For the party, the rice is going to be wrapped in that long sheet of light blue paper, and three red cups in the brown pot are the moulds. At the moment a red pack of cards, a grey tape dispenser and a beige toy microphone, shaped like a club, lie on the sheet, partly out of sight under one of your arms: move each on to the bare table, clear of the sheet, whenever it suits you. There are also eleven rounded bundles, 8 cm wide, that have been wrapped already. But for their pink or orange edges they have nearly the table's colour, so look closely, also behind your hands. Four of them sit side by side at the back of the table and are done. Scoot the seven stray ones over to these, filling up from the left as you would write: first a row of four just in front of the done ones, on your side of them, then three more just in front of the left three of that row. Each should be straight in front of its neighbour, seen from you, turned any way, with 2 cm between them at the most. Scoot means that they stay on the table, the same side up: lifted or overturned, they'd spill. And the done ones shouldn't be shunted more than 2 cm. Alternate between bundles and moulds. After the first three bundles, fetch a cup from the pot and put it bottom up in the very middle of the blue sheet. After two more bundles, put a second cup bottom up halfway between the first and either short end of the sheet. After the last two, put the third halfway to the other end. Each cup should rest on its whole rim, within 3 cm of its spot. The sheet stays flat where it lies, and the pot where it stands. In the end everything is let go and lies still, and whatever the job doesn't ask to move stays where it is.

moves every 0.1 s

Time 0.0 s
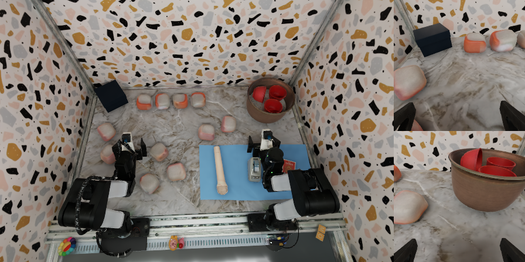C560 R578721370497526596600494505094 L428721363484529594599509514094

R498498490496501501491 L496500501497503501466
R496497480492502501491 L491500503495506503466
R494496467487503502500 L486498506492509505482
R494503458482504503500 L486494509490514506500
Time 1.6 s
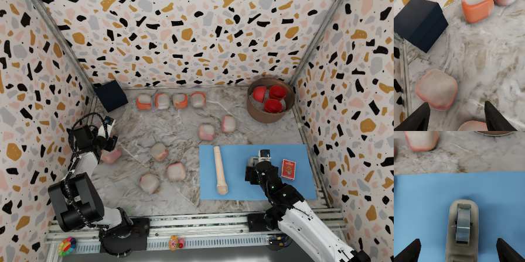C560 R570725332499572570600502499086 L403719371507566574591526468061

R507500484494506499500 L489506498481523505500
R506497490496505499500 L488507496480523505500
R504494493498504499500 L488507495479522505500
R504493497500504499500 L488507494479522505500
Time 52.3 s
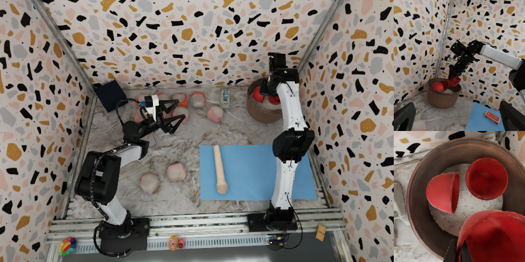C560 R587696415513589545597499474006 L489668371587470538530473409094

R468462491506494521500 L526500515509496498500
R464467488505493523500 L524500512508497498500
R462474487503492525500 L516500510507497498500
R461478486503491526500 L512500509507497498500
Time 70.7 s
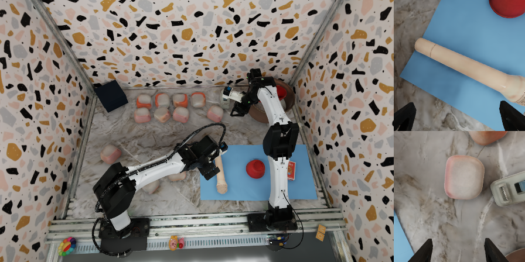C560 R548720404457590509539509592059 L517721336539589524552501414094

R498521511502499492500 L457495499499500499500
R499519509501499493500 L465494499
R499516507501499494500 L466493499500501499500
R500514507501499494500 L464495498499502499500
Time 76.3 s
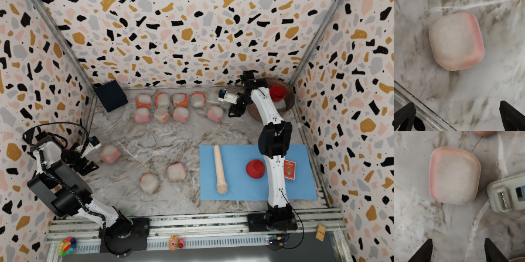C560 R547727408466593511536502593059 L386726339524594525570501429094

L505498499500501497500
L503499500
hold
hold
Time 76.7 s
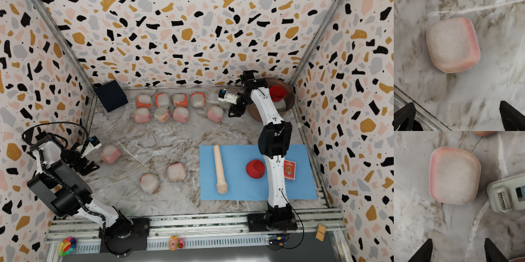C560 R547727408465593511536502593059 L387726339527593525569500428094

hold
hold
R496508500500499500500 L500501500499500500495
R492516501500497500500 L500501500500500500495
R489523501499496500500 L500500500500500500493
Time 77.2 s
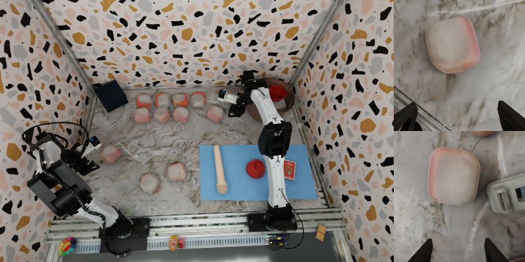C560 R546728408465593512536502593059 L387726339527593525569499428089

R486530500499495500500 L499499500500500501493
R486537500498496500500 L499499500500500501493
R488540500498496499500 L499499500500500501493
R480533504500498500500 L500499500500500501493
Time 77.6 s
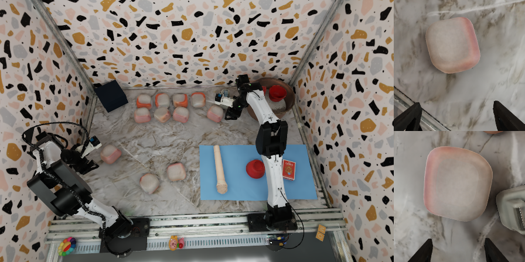C560 R543736408465593509534503594059 L387726339527593525569499428078

R471525506501499501500 L500499500500500501493
R460517506502500504500 L499499500500500501493
R455511505503501507500 L500499500500500500493
R456505506504502508500 L500499500500499500493
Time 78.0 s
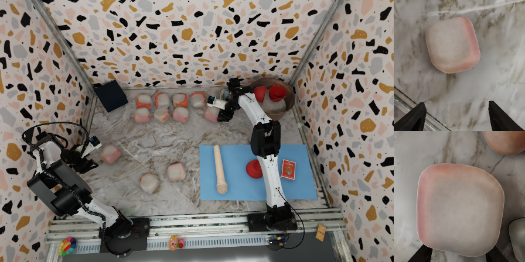C560 R532740409462592511534503594059 L387726339527593525569499428068

R466504505503502507500 L500499500500499500493
R471504503502502507500 L499500500500500501494
R474505503502502506500
R475506502502502506500
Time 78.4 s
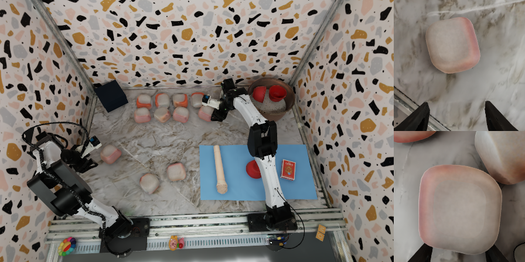C560 R525740410457589514536503593059 L387726339527593525569499428062

R476505501502501505500
R477504501502500505500
R479502501502500504500
R481502500502500504500
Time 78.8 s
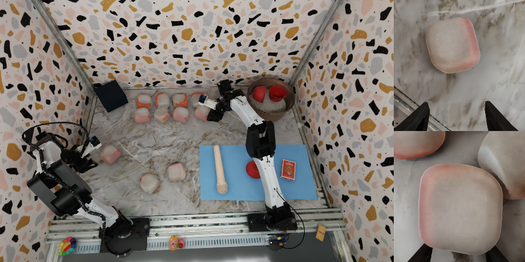C560 R520741410455588515537503593059 L387726339527593525569499428062

R483503500502500504500
R483503500501499504500
R484502500502499503500
R485501500502499503500
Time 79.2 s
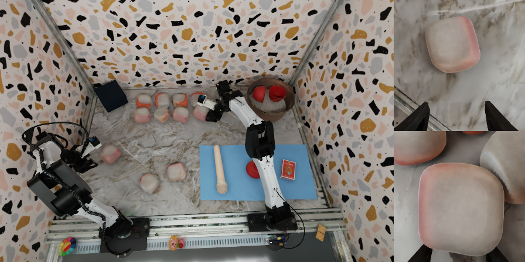C560 R518741410454587516539504592059 L387726339527593525569499428062

R486501501502498503500
R489501501502498502500
R491502501502498502500
R491502501502498502500
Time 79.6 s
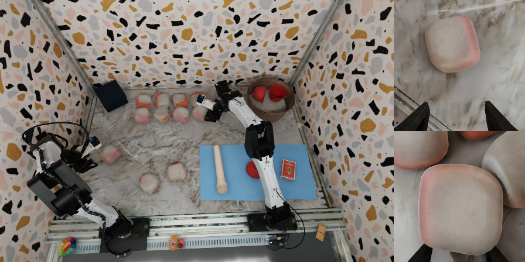C560 R517741410453587516538504592059 L387726339527593525569499428062

R492502501
R494503500
R497503499
R500504499
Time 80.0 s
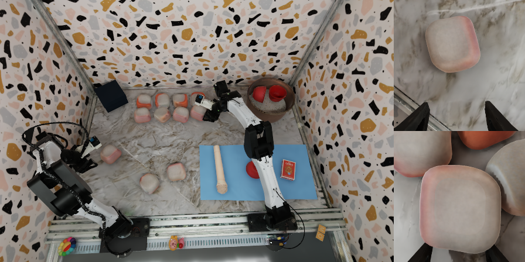C560 R515741411451585517537503593059 L387726339527593525569499428062

R501503499
R502502499
R502502499
R502502499
R502502499
R502502499
R502502499
R502501499
R502501499
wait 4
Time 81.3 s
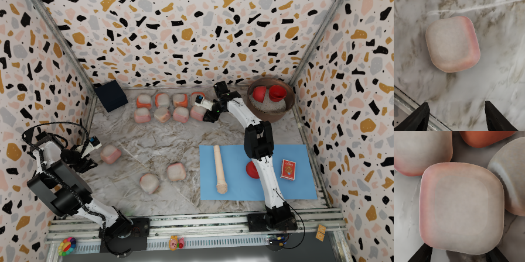C560 R515741410451586516537503593059 L387726339527593525569499428062

R508490497500501499524 L501508503
R516481493500501499524 L502516506500502499500
R526471488500503499513 L501521508
R500500500500500500500 L500500500500500500500
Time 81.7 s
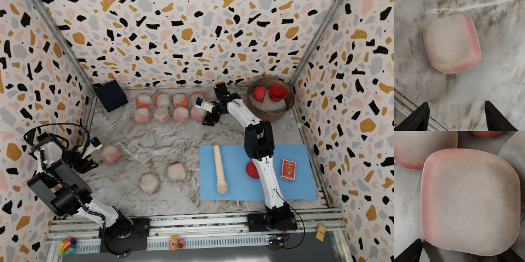C560 R516744407452587513537506593083 L387728339526593525569500428062

R500500500 L500500500
R496500509
R500499504
R500499504
R500499504
R500499503
R500499504
R500499504 L499499501
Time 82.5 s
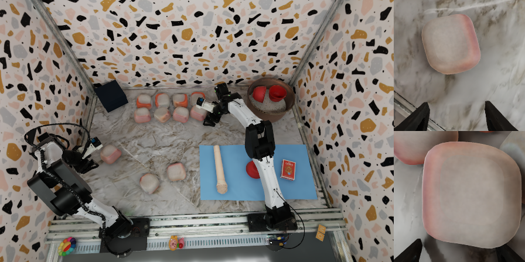C560 R516744408452587514537506593083 L388728339527593525569499428062

R500499503 L499499502
L499499502
hold
L499500500
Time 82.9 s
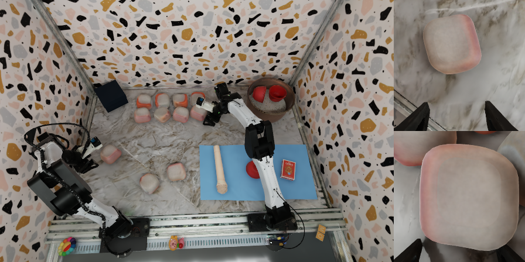C560 R516744408452586514537506593083 L387728339526593525569500428062

L500501499
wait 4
L501501499
L501501499
L502501499
L502501499
L502501498
L501501498
hold
hold
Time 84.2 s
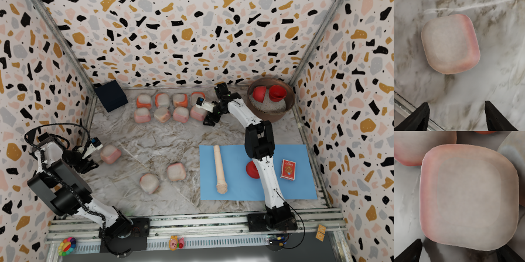C560 R516744408452586514537506593083 L388728339527593525569499428062

hold
hold
R500500500
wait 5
R504494499 L499501502500501500500
R508488498 L498502505500502500500
R510477497 L498503507
R513465496 L496504509500503500500
R519456495 L498515511500503500500
R524447496 L501526511
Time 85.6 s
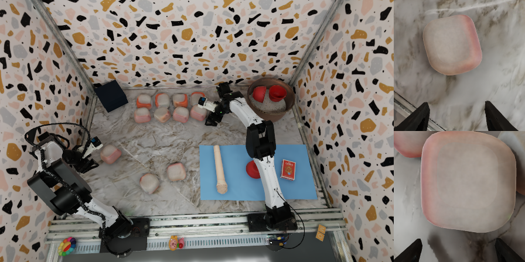C560 R520742407453588511538508592083 L387729340527593525569500427062

R528441492503502501500 L503531510
R530439488503504501500 L504533508
R527447484502505501500 L501528508
R528459478501509500500 L506521513500499500500
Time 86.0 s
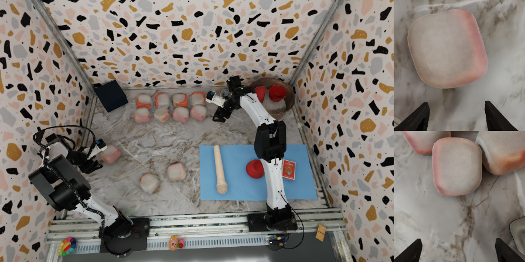C560 R529728405454587515542507590083 L389736341527593524567499426062

R530473473499512500500 L512516517500498500500
R528480474498514499500 L516514518499497500500
R529478479501516499500 L522512521499492500500
R530477481502518499500 L527510524499487500500
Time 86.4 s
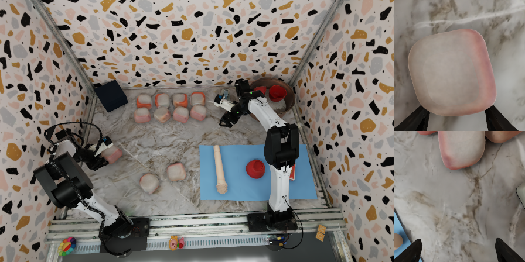C560 R539726394458589515554511584083 L395739347526593525569500428062

R530479480502517499500 L529508524498486499500
R531479482502518499500 L531503527499484500500
R532482481502518498500 L529499530501481501500
R530486480501517498500 L526498529502481502500
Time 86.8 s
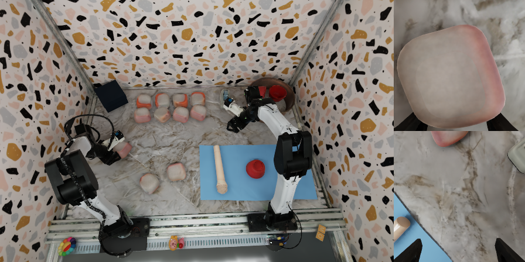C560 R548724386463591520567511573083 L407741353524594524577497436062

R531487478501518498500 L526498532502481502500
R532487477501519498500 L526498534502480502500
R531488478501518498500 L524498534503481502500
R532488478500518498500 L523498536503481501500
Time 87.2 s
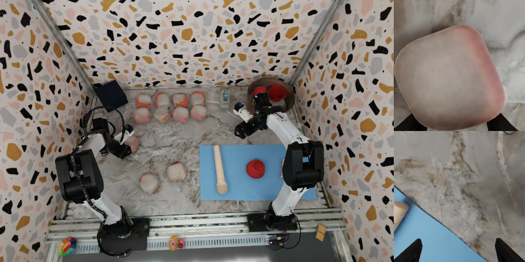C560 R558723378469592524579511560083 L418740359519595525585497448062

R533489477500518498500 L521498538503481501500
R531492477500517498500 L517498538503482502500
R532492475499518497500 L515499539504484502500
R532492474499518497500 L512501536504485502500
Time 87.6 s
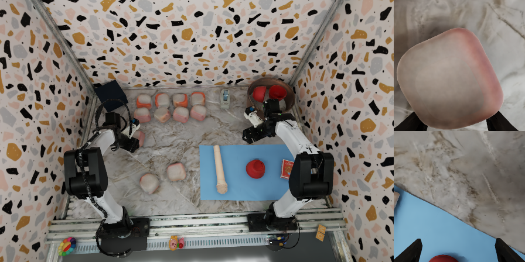C560 R568722370475593526588510545083 L425740366514595527591498460062

R530492476499517497500 L509501534504487501500
R532493473499518498500 L508501532504489501500
R533495470498518498500 L507501531504490501500
R530496470497517498500 L506501528504492502500
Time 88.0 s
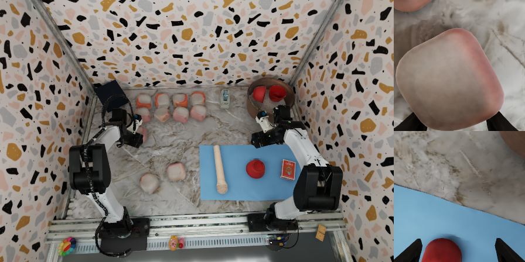C560 R578721363482594529595509529083 L428740371512595528595498468062

R530496470497517497500 L505501526504493502500
R531496468496517497500 L504501524504494501500
R530498469496516497500 L503501522504495501500
R531499467496517497500 L502502520503496501500
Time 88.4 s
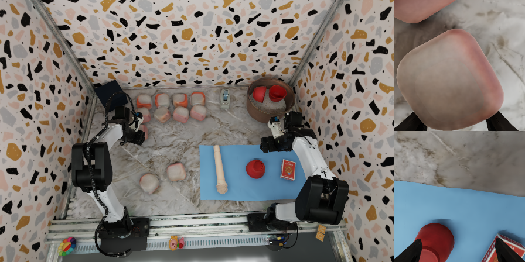C560 R588720355489595529599507512083 L430740374510595529596498473062

R531501466496517497500 L502502519503497501500
R528502467496516498500 L501502518503498501500
R529504468496516498500 L501502516503498502500
R527507469496516498500 L500502515503499502500
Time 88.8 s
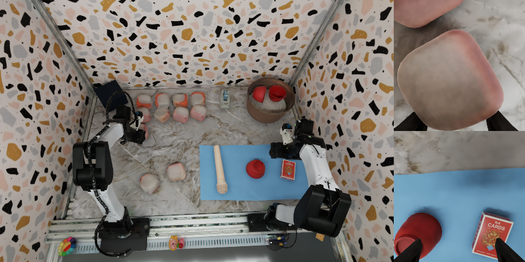C560 R597721346496596527600506494083 L430739375509595529597498475062

R526509469495515498500 L500502515503499502500
R518506477497510498500 L500502515503499501500
R515504481497508498500 L500502515503499501500
R513504483498507498500 L500502512503499501500
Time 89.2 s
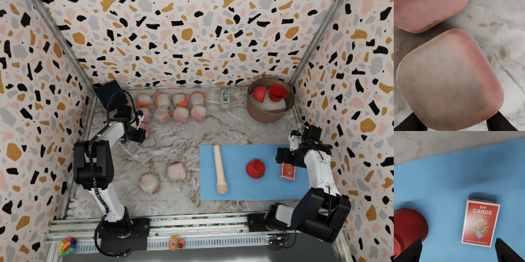C560 R604724340500597524598504482083 L430740377509595529597499475062

R513504483498508498500 L500501509
R512504484498507498500 L499500506
R510502488499506498500 L499500505
R509502489499505498500 L499499504
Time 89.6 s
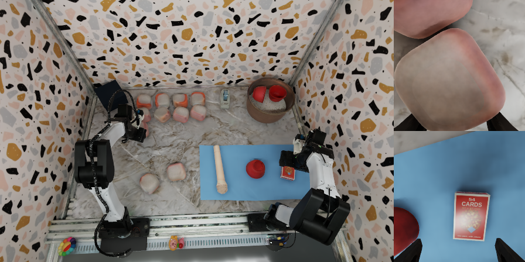C560 R607725336502597522597503475083 L430740378508595531597500475062

R508502490499504498500 L499499502
R508502491500504498500
R508501491500504498500
R507501492500503498500
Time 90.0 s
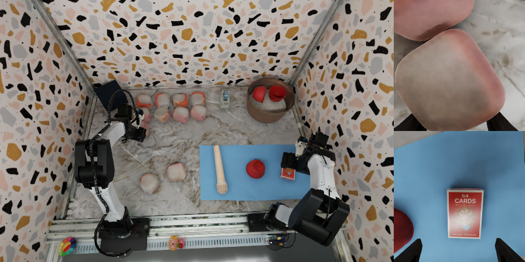C560 R609726334504598522596503471083 L430740379508595532597500476062

R505499495
R503499496
R502499497
R501499497
R501499497
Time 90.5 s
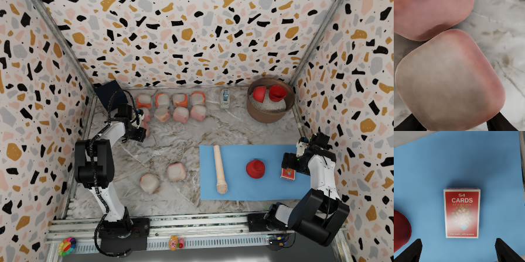C560 R610726334504598522596502471083 L430740379508595532597500476062

R501499497
R501499498
hold
hold
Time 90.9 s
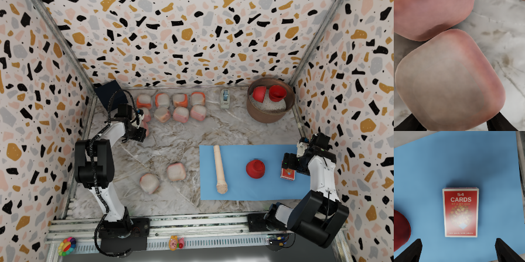C560 R610726333505597522595502470083 L430740379508595532597500476062

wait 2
R501511501
R502520502
R504528504
R506529507
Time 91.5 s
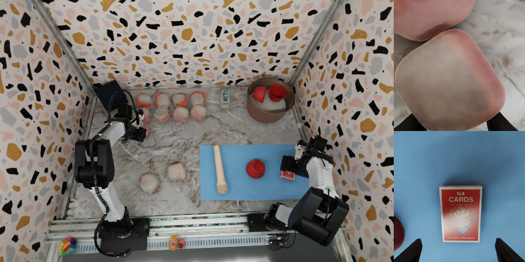C560 R610732332504598520595502470083 L430740379508595532597500476062

R506521509
R506516511
R505514511
R504515509
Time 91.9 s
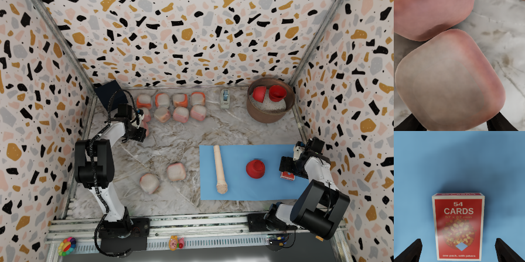C560 R611737334505598521595502470083 L430740379508595532597500476062

R502513506
R502511506
R502510506
R501511505
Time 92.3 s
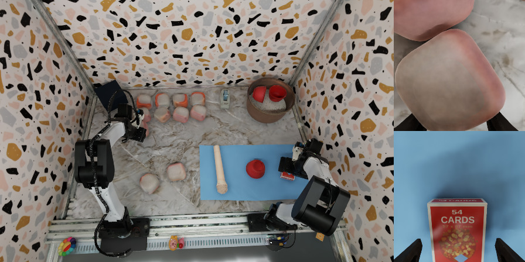C560 R612740335505597522595501470083 L430740379508595532597500476062

R501509504
R500508504
R500508504
R500507503
